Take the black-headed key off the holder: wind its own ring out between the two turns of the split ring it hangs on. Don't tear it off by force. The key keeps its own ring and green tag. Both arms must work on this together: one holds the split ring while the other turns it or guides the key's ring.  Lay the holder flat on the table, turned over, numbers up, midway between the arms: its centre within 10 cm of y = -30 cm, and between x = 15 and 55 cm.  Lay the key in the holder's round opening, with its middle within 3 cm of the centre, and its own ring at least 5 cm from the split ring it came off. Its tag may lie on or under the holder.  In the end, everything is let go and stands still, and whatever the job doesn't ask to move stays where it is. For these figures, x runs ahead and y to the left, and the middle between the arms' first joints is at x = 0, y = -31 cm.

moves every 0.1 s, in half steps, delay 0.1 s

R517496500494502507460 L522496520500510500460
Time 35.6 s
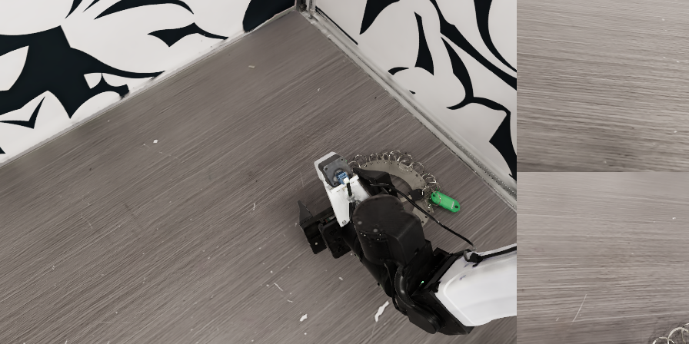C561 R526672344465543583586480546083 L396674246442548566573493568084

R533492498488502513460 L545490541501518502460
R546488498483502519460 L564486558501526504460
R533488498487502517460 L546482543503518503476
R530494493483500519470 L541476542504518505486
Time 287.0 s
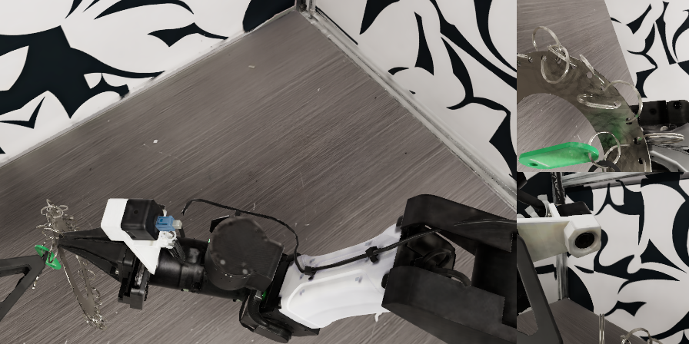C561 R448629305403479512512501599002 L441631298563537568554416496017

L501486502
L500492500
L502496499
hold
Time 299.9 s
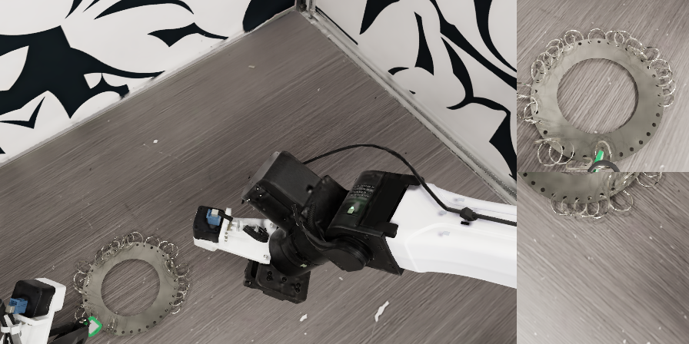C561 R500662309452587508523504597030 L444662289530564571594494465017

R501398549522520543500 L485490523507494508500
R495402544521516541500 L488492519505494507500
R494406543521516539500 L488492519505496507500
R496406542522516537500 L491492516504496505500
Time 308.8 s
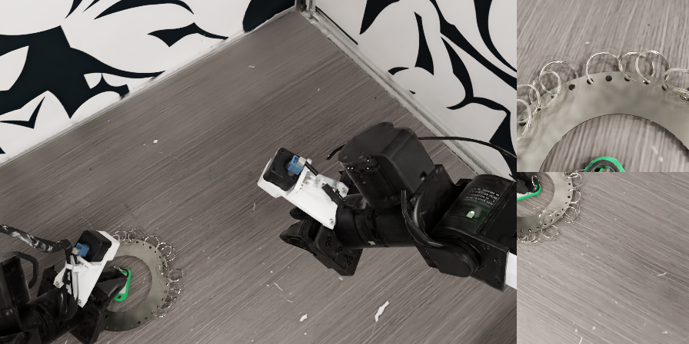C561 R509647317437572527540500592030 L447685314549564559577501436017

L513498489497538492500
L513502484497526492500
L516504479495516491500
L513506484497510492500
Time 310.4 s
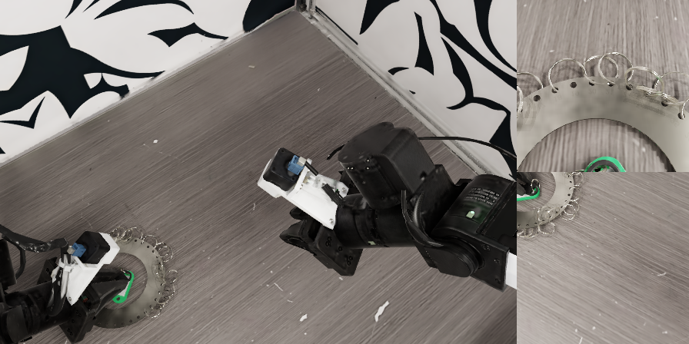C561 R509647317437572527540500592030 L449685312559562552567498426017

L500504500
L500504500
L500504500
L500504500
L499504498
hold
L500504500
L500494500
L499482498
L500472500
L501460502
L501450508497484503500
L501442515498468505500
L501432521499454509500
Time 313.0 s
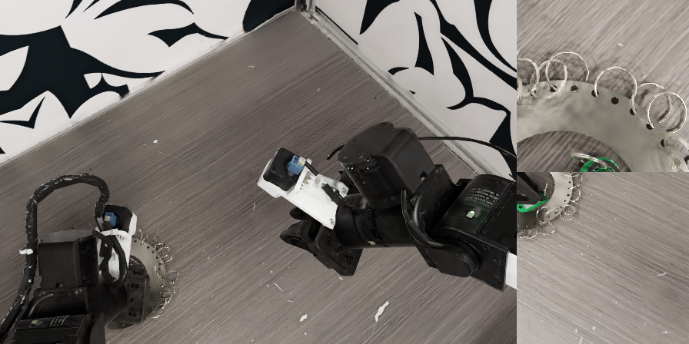C561 R509647317437572527540500592030 L454684314509581558599497488017

L502388557527470503500
L502396552528480500500
L499406545526488501500
L497414537525494499500
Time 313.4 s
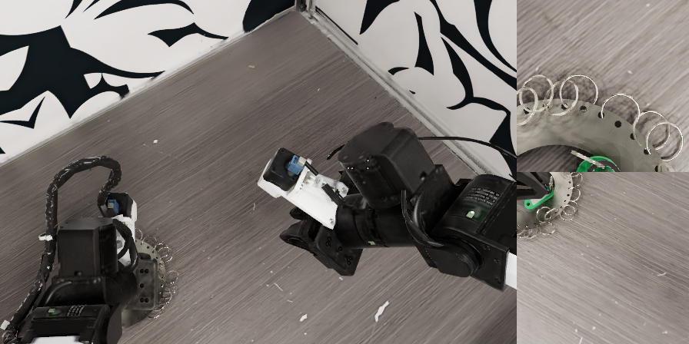C561 R509647317437572527540500592030 L455680317502581559600499499017

L497414539525496499500
L500414540527498499500
L501412542527500499500
L501418538527500499500
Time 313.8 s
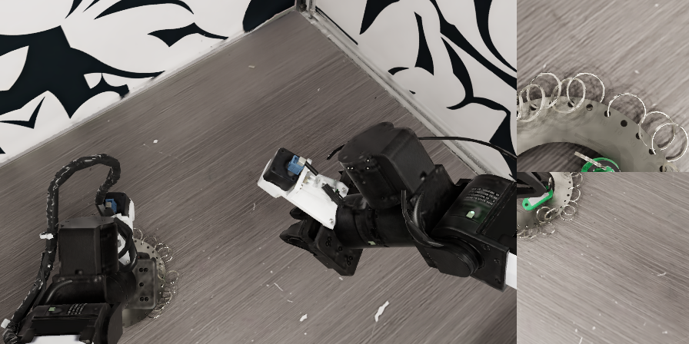C561 R509647317437572527540500592030 L454678318500580561600499501017

L503426531523500500500
L502442523519500499500
L503464514511502500500
L503488508
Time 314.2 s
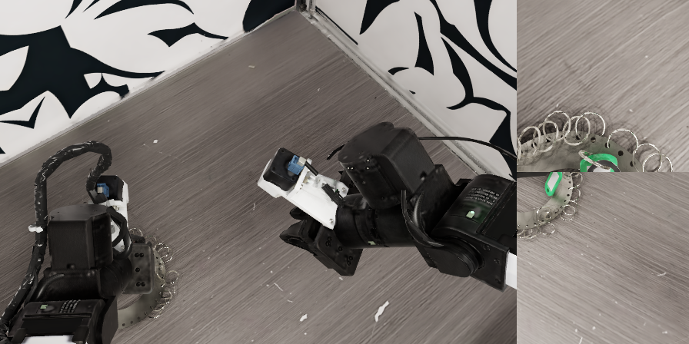C561 R509647317437572527540500592030 L454669322500573568600499501017

L502504499
L503510497
L503510497
L503510497
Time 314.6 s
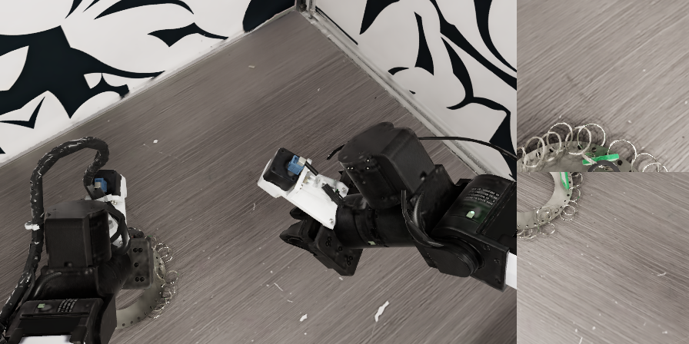C561 R509647317437572527540500592030 L454669322500573568600499501017

L501510497
L501510497
L501510496
L501508496
L501508497
L501508497
L501512496
L498514494
L496516489
L493518481
L488522466
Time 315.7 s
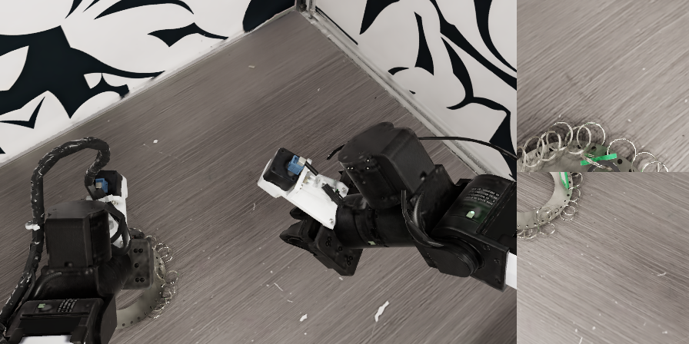C561 R509647317437572527540500592030 L454670321500574567600500500017

L484522457
L483514455
L479504459
L474512465506498498500
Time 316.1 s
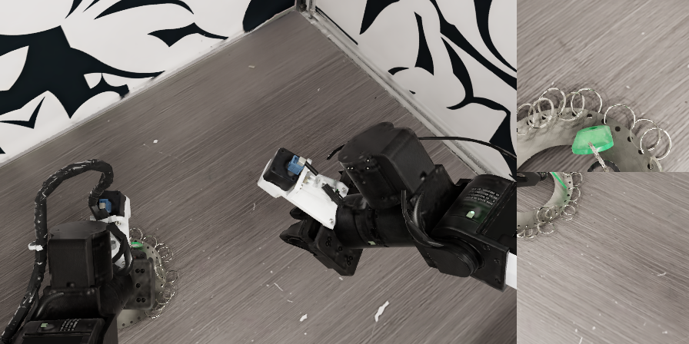C561 R509647317437572527540500592030 L454675314501576565600499499017

L474514471506498500500
L481518483508498499500
L486522492508498499500
L489516498508498499500
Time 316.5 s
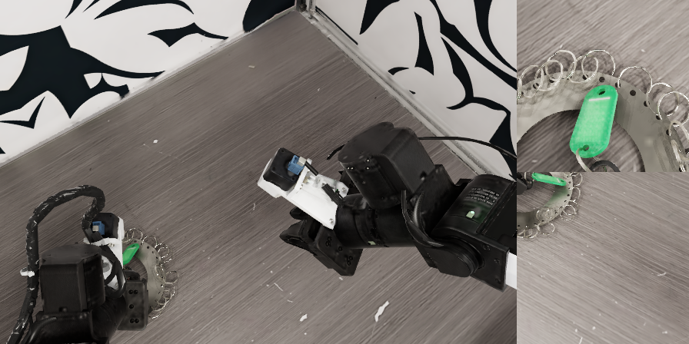C561 R509647317437572527540500592030 L452679311501576565600499499017

L489520500508498499500
L490528495
L489536493
L490538491
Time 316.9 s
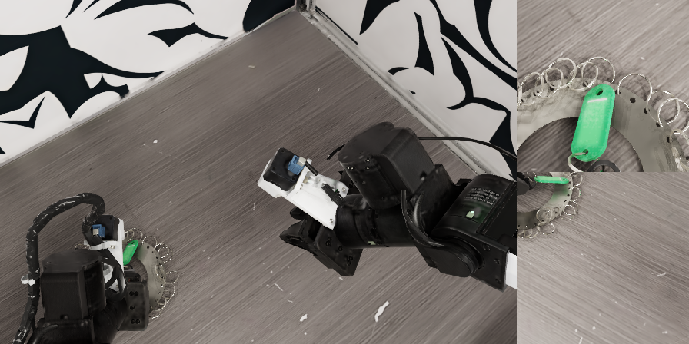C561 R509647317437572527540500592030 L452678312501572569600500499017

L490542491
L489548487
L491554486493498498500
L490554484493498498500
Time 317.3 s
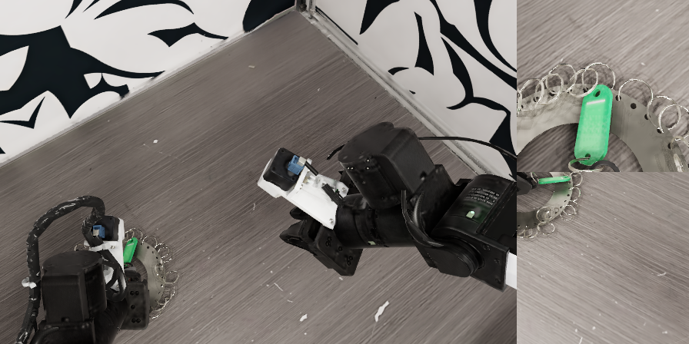C561 R509647317437572527540500592030 L452680313501572570600500499017

L490548484493498498500
L490540484
L491538486
L490538484
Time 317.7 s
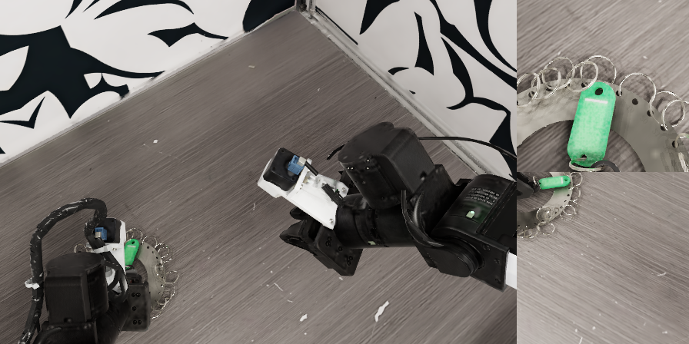C561 R509647317437572527540500592030 L452681313501572569600500499017

L490538484
L491534486
L493520492
L497506499
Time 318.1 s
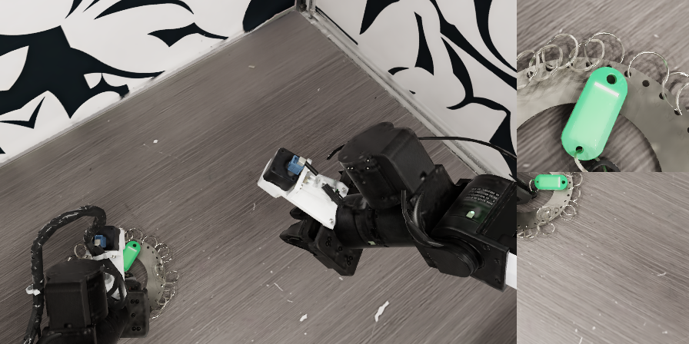C561 R509647317437572527540500592030 L451685311501573568600499500017

L499504498
L501504497
hold
L501502497
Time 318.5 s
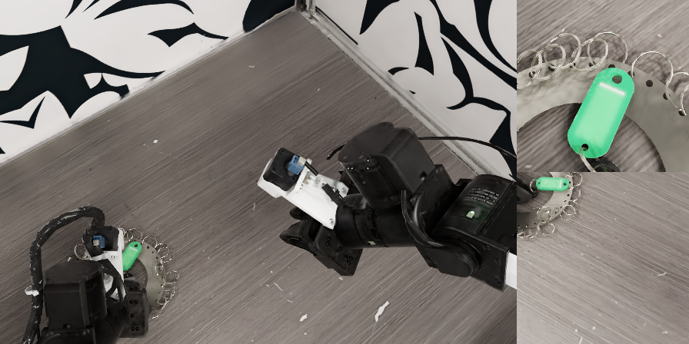C561 R509647317437572527540500592030 L451685311501573568600499500017

hold
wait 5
L499502498500500500514
L499502498500500500511
L499502498500500500506
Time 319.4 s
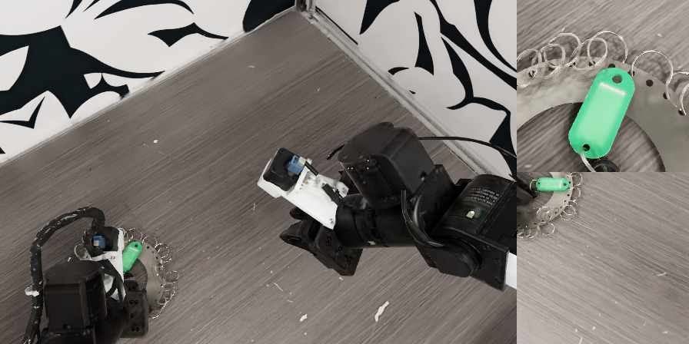C561 R509647317437572527540500592030 L451686311501574568600499500028

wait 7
L499484498
L501468496
L498452488
L497436480
L494416462
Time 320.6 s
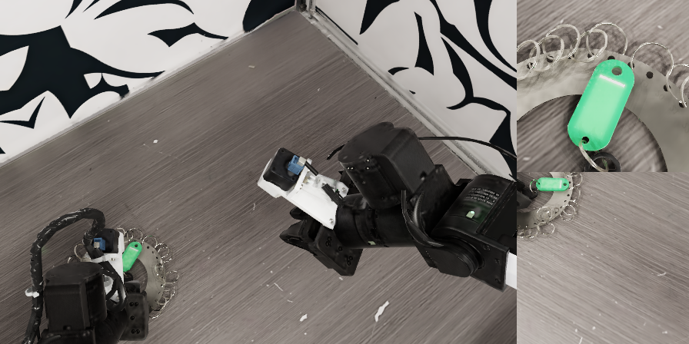C561 R509647317437572527540500592030 L451685309501575566600499500028

L491400452
L490394438
L489396429
L488404421
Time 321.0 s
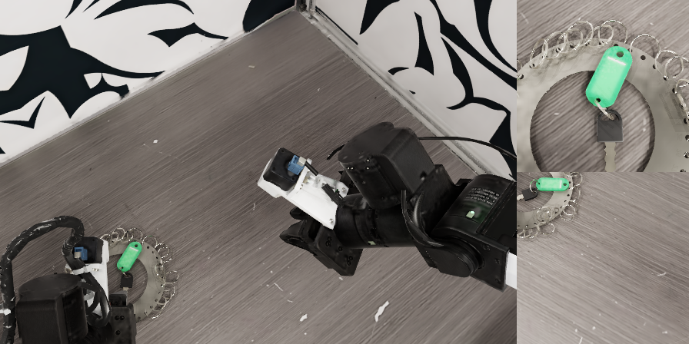C561 R509647317437572527540500592030 L449672300500574567600498501028

L489408419
L489412419
L491414416
L497440439
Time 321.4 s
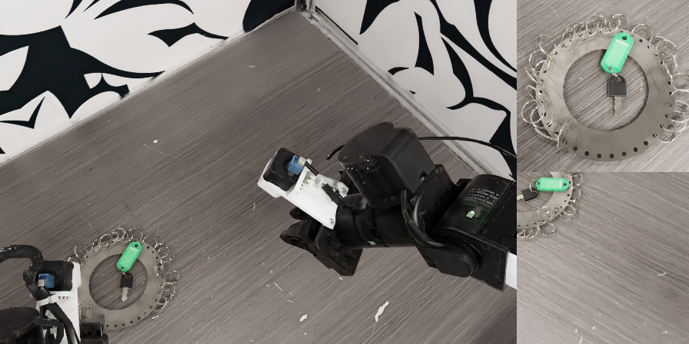C561 R509647317437572527540500592030 L446660288500573569600499502028

L501466463
L506488483
L506496487
L505492490
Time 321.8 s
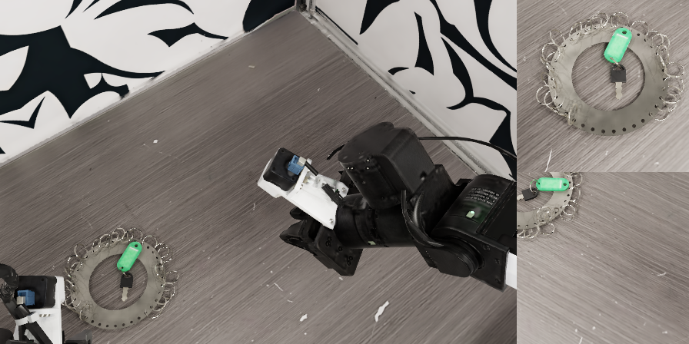C561 R509647317437572527540500592030 L446656285500573568600499501028

L504490492
L502488495
L501486497
L502486499
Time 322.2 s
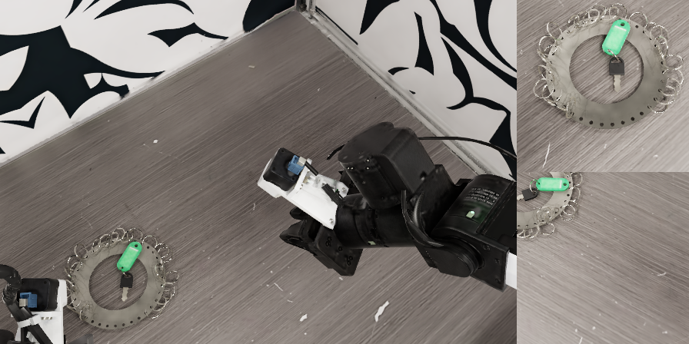C561 R509647317437572527540500592030 L446656284501574567600499500028

L500490500
L501496502
hold
hold
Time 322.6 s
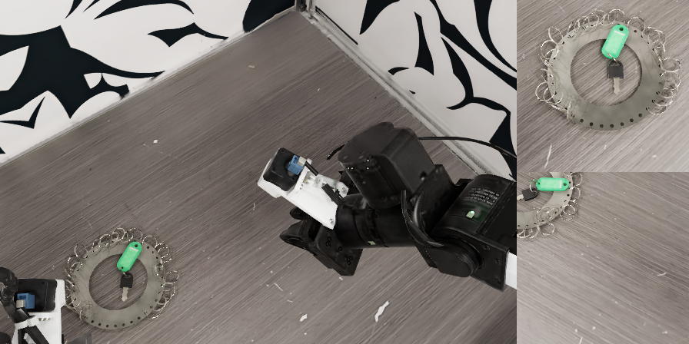C561 R509647317437572527540500592030 L446655284501573568600499500028

hold
hold
hold
hold
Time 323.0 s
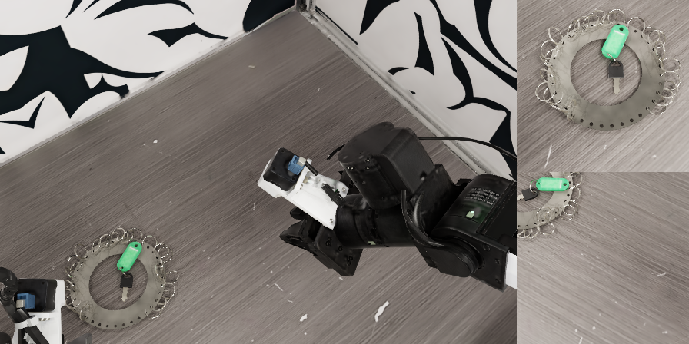C561 R509647317437572527540500592030 L446655284501573568600499500028

hold
hold
hold
hold
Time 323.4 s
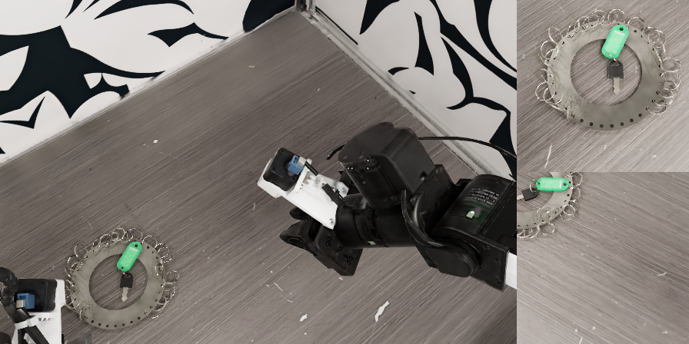C561 R509647317437572527540500592030 L446655284501573568600499500028

hold
hold
hold
hold
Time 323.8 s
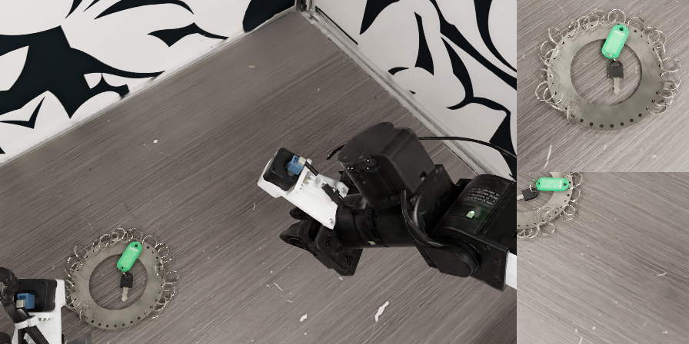C561 R509647317437572527540500592030 L446655284501573568600499500028

done
